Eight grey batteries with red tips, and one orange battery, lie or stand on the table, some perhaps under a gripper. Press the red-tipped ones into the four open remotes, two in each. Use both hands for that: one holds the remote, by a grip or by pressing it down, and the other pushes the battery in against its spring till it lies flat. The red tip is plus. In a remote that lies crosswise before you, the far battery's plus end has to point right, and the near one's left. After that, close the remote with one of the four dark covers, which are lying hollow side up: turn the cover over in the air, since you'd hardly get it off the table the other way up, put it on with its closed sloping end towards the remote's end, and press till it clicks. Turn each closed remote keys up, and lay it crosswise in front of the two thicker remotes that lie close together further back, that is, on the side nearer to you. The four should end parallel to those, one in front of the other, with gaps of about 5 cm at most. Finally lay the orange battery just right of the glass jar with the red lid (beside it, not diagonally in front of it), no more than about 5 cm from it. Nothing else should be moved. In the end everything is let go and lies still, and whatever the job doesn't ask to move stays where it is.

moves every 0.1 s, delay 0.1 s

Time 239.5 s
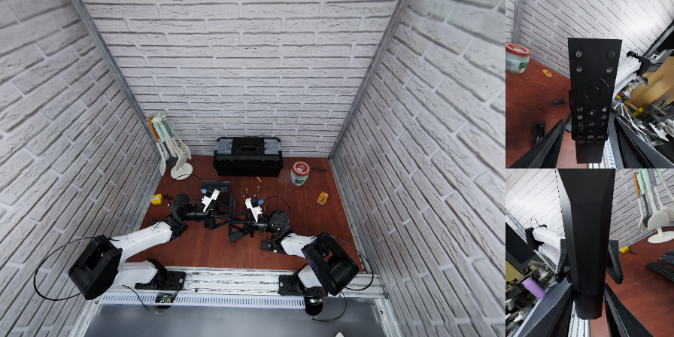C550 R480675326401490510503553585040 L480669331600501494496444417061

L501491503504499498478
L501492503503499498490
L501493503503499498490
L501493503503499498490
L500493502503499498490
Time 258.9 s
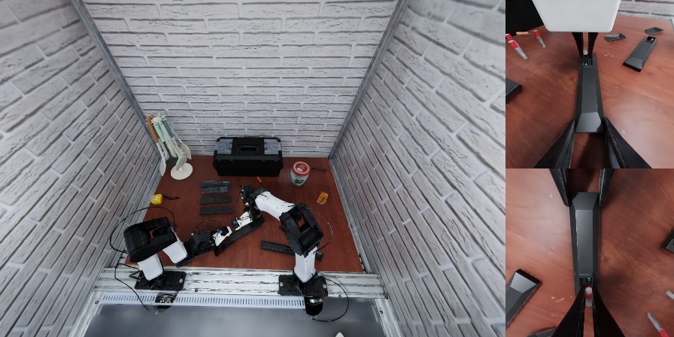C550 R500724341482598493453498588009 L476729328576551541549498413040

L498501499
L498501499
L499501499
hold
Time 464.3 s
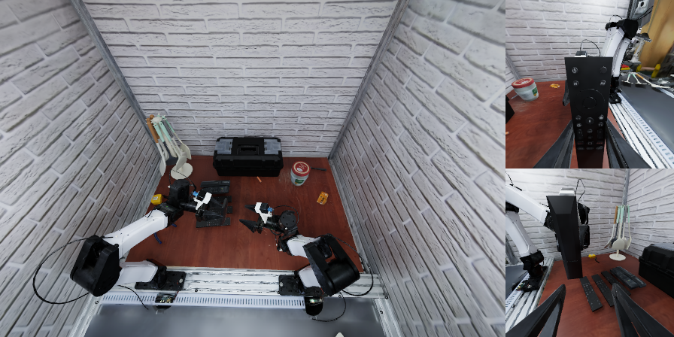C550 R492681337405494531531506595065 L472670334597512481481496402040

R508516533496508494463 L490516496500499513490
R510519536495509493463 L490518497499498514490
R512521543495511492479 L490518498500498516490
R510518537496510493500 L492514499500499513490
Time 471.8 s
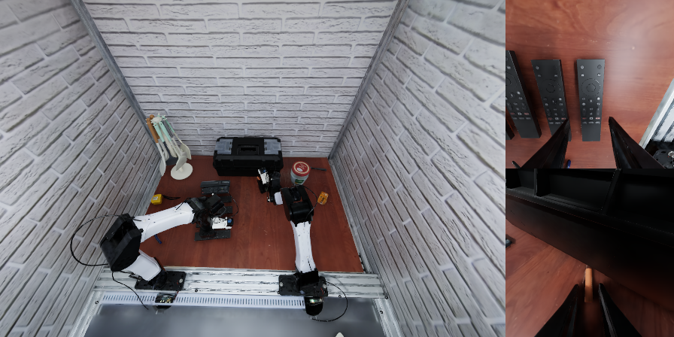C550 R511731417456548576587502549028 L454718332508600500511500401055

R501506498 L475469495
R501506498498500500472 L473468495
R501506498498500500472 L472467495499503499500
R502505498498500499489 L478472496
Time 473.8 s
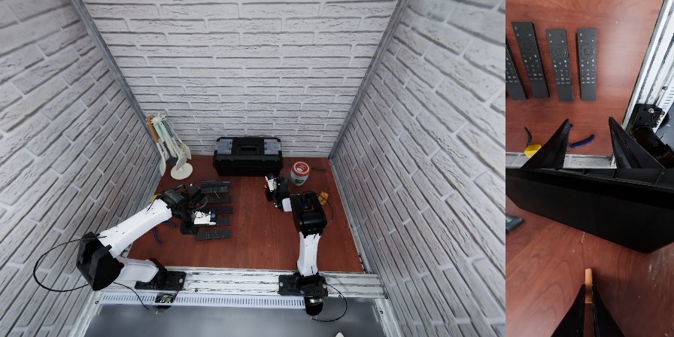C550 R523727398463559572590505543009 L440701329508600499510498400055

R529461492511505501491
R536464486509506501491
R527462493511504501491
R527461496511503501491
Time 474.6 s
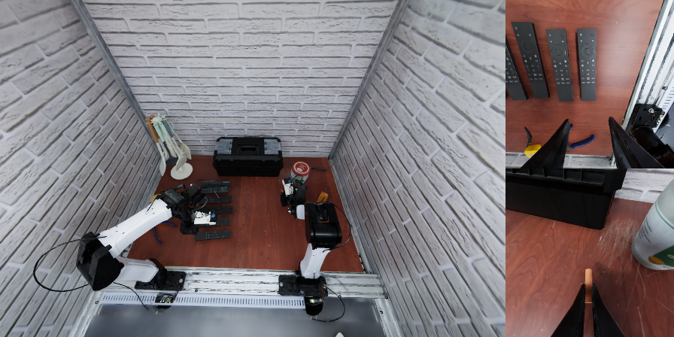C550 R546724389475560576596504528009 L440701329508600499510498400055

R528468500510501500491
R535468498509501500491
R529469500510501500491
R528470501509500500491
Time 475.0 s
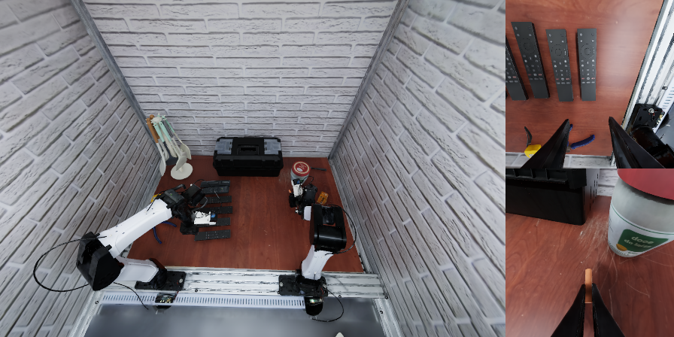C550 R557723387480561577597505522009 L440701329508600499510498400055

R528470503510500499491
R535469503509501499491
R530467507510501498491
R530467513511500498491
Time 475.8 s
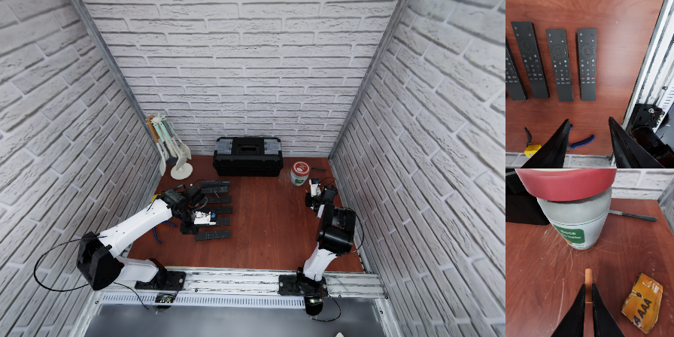C550 R580721387488561578599505511009 L440701329508600499510498400055

R525483527508497498491
R530484535508497498491
R525482527508498498491
R517485531508498498491
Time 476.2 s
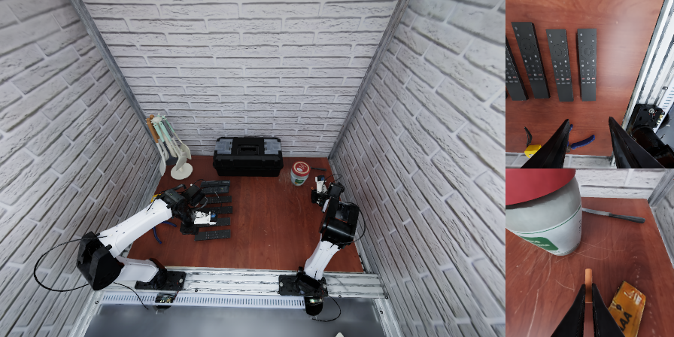C550 R589723393490562578599504510009 L440701329508600499510498400055

R508489537508497498491
R506490540509496498491
R501493538508497499491
R495490534509497499491
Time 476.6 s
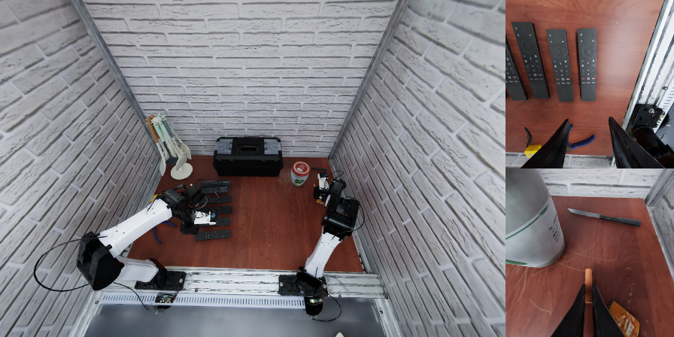C550 R594728401490562577599505509009 L440701329508600499510498400055

R494487533509498498491
R496485530509499498491
R497488526508499498491
R497490522507500499491
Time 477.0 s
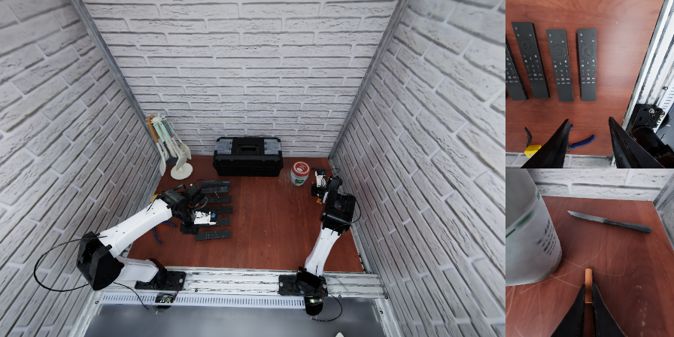C550 R593730409489561579599503512009 L440701329508600499510498400055

R497491518507500499491
R496492515506500500491
R495494515505500500491
R495496515504500500491
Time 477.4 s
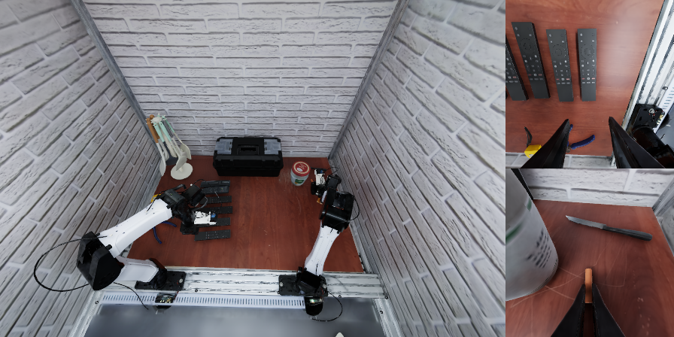C550 R593730411489559580599502511009 L440701329508600499510498400055

R495497514503499500491
R494498511
R494498508
R494498505
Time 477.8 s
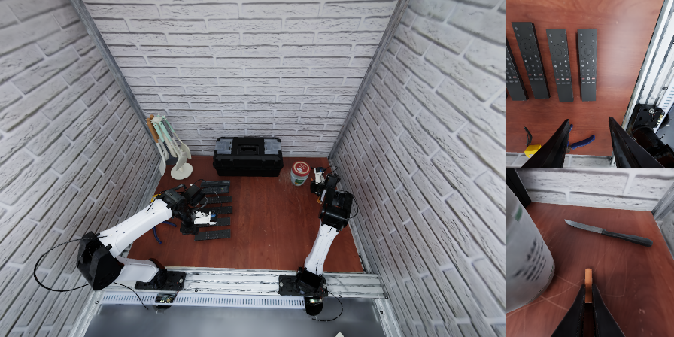C550 R593731414490558581599501512009 L440701329508600499510498400055

R494497504
R494497504
R494498504
R494497504
R494497504
R495498503
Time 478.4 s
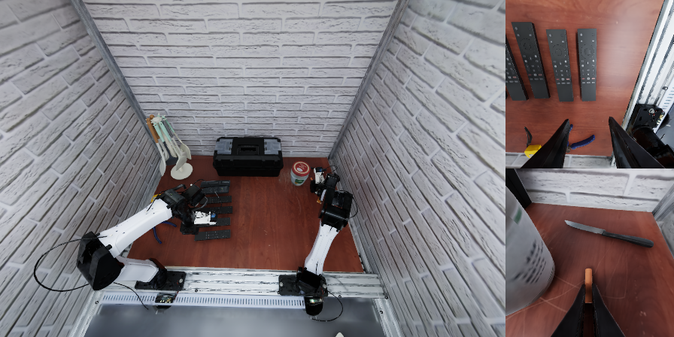C550 R593731415490557581599502512009 L440701329508600499510498400055

R496498502
R498498501
R499498501
R500498501
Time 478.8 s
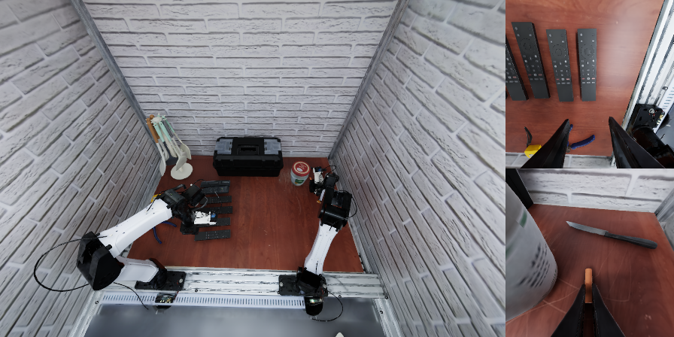C550 R592731415489557581599502512009 L440701329508600499510498400055

R500498501
R500498501
R500498500
R500498500
R500498501
R500498501
R500498500
R497498500501500503491
R495498499500500505491
R494498499500500506491
R494499498500500505491
R496500498500500503491
R497501498
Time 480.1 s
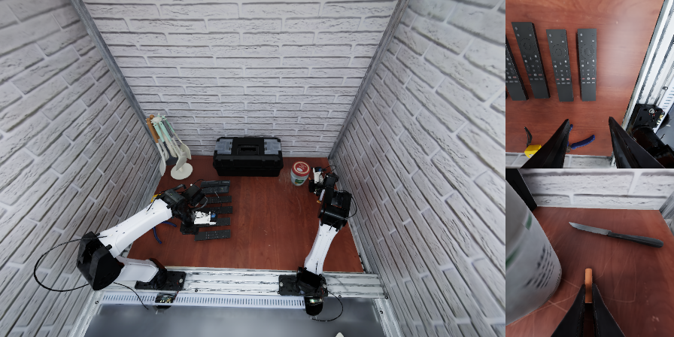C550 R590730415486557581599507512009 L440701329508600499510498400055

R499501498
R500502498
R501502498501501501514
R501502498501501501512
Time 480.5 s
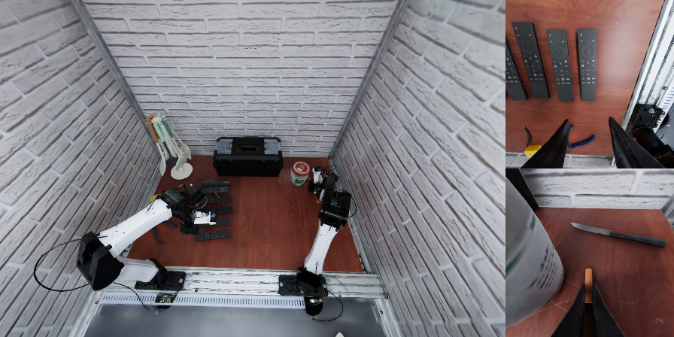C550 R589731415486557581599508512010 L440701329508600499510498400055

R501502497501501501510
R502500498
R502500498
R502500498
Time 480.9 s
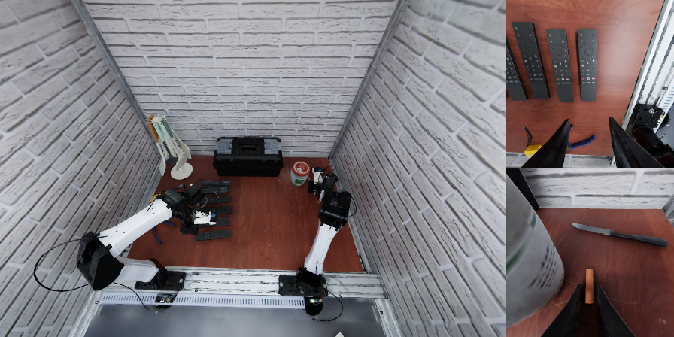C550 R589731415485556582599508512020 L440701329508600499510498400055

R502500498
R502501498
R501500498
R501500498
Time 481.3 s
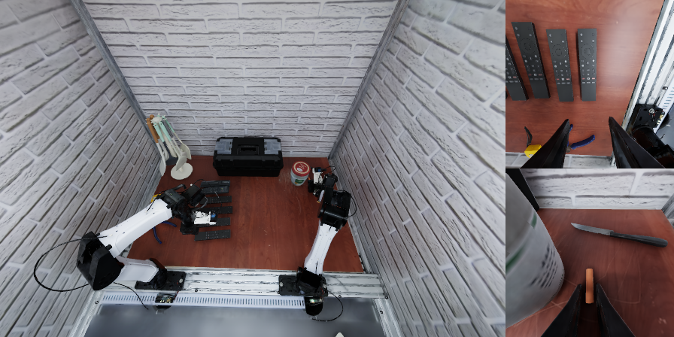C550 R589731415485555582599508512020 L440701329508600499510498400055

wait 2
R500493495
R501485492
R503468481
R506451472
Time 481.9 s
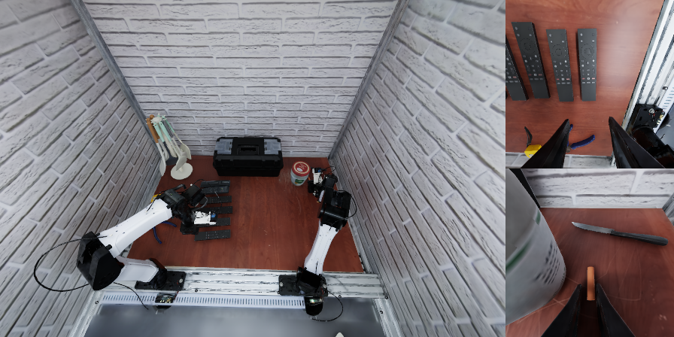C550 R588731414485557581599509512020 L440701329508600499510498400055

R512435464
R516424463505499497500
R513433469506498496500
R508449475505497496500
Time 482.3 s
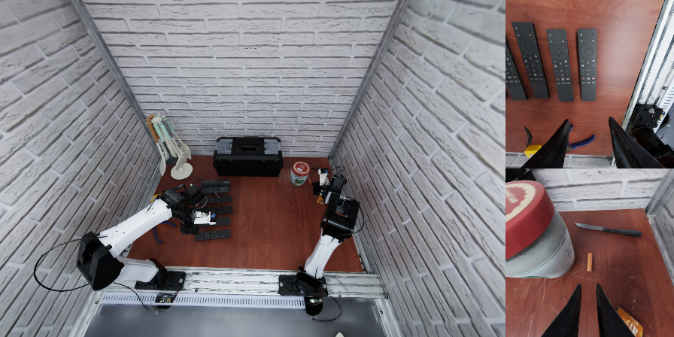C550 R592716401486559580599512509020 L440701329508600499510498400055

R502471486503496497500
R499484494502496497500
R500486500503497497500
R501484502504497496500
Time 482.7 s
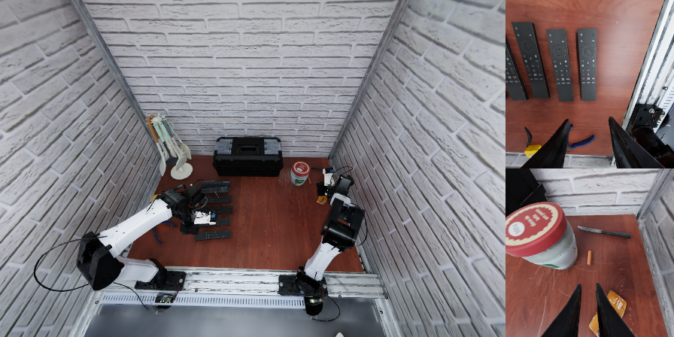C550 R593710396485559579599512510020 L440701329508600499510498400055

R502482503505498496500
R503481504505498496500
R503481504506498496500
R503483504505499497500
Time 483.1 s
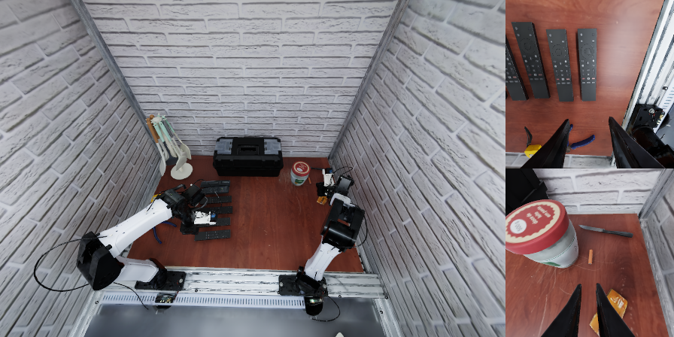C550 R592710396484559579599512511020 L440701329508600499510498400055

R503487504504500498500
R503492504503500498500
R503495504
R502496503
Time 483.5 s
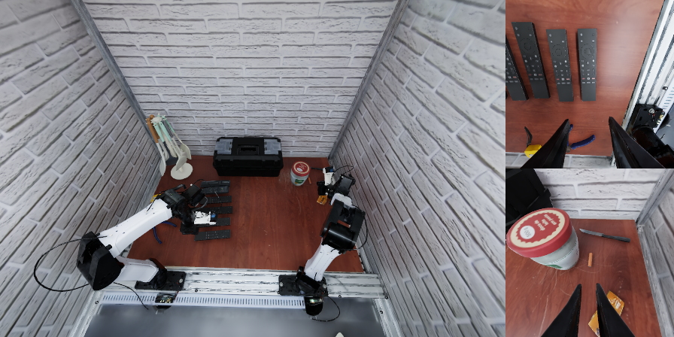C550 R593707396485557581599510512020 L440701329508600499510498400055

R502497503
R502498502
R501499502
hold
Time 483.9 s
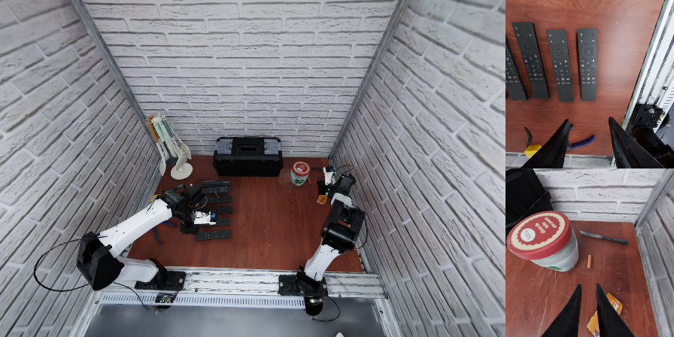C550 R593706396485556581599508512020 L440701329508600499510498400055

hold
hold
hold
hold
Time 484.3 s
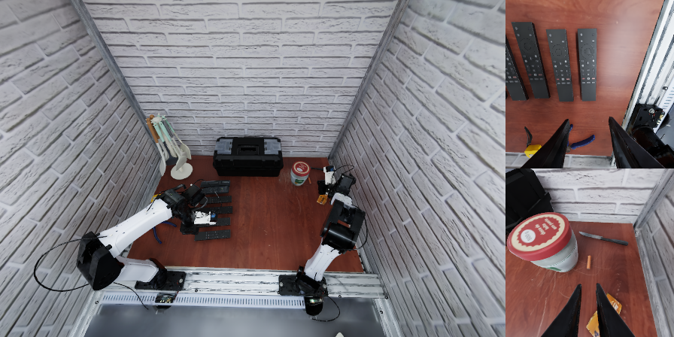C550 R593706397485556582599508512020 L440701329508600499510498400055

hold
hold
hold
hold
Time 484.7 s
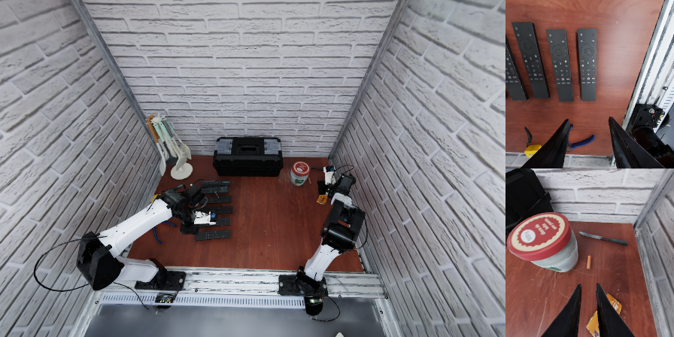C550 R593706397485556582599508512020 L440701329508600499510498400055

hold
hold
hold
hold
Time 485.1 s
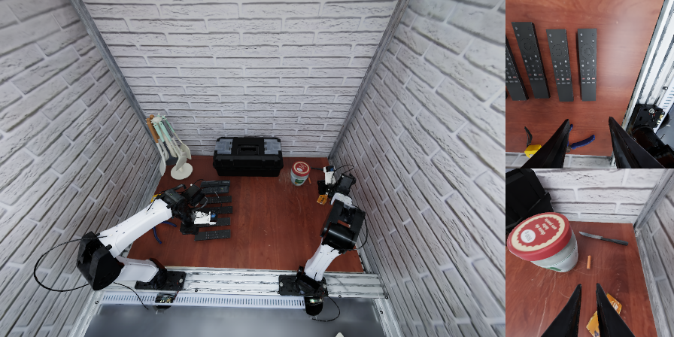C550 R593706397485556582599508512020 L440701329508600499510498400055

done
